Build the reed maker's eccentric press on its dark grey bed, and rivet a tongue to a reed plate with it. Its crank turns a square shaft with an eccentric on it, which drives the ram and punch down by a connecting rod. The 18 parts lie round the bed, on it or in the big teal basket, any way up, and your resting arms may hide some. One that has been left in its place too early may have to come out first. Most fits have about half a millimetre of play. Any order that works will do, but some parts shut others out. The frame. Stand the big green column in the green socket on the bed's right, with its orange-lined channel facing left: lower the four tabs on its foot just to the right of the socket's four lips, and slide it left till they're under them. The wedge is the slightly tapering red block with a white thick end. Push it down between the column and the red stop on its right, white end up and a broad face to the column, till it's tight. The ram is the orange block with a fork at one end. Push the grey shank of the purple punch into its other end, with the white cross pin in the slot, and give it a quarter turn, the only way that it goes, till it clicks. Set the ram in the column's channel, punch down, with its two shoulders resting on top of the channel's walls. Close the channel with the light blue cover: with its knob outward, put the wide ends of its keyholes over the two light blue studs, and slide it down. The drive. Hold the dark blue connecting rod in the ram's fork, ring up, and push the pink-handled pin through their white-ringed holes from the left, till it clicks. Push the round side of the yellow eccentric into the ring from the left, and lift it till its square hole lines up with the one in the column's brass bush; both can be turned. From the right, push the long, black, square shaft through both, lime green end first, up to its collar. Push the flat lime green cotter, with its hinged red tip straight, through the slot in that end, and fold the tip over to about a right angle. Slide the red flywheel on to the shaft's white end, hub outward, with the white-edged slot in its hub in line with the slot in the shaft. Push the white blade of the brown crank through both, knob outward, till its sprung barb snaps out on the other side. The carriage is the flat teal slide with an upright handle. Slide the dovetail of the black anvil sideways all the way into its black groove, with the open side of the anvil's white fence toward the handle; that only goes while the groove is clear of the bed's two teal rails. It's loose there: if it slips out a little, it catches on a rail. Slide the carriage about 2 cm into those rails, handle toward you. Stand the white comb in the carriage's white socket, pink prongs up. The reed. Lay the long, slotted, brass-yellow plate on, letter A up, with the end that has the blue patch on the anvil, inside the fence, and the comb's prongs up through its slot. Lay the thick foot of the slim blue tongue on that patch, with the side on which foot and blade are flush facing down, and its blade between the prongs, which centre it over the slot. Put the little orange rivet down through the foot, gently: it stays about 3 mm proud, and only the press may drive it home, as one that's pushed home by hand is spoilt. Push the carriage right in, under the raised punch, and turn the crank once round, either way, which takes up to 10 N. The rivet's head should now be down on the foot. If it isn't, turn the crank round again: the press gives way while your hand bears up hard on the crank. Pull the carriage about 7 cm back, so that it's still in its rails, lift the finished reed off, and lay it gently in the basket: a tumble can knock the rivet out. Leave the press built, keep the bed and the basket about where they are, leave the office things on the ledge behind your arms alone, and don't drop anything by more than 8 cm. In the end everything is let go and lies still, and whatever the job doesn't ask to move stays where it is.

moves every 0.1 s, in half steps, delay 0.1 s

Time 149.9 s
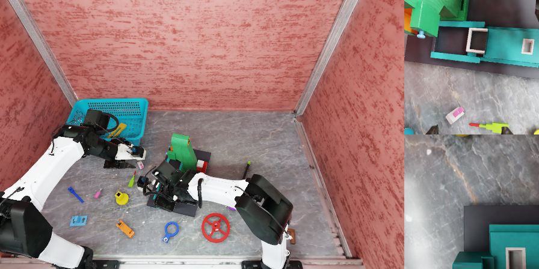C551 R461704337449586510523502597036 L440671360551582525492533406045

R504440531508522504505 L448440400527490497500
R478424558515534512500 L451436396530490495500
R456436582518544517500 L463444404533488495500
R448450592519550518500 L473454415533488495500
R460476574513540513500 L487478444522492497500
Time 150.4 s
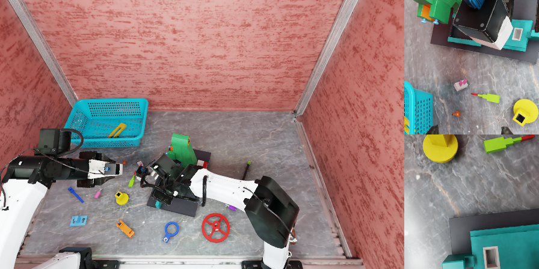C551 R459691344446581524538498592040 L430657341549573548502554416045

R458502578513542513500 L497486463521492496500
R453512584515546516500 L507492474526492495500
R443520595517550522500 L507500486518494495500
R436524600520552527500 L503498501515494497500
R445514577518540524500 L499492513509494499500
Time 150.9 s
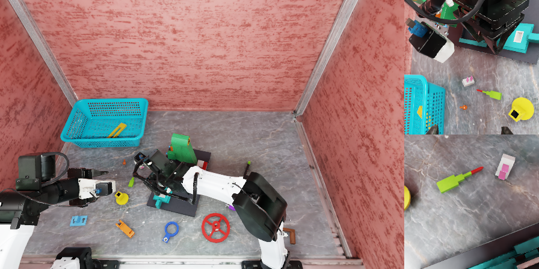C551 R452695357449575542560496580040 L430654332549564560507565425045

R448516570518538524500 L498500518504496499500
R449516565518534524500 L498502516
R448518566518532524500 L497502514
R457520555515528519500 L498502511
R465518545511524517500 L497502507
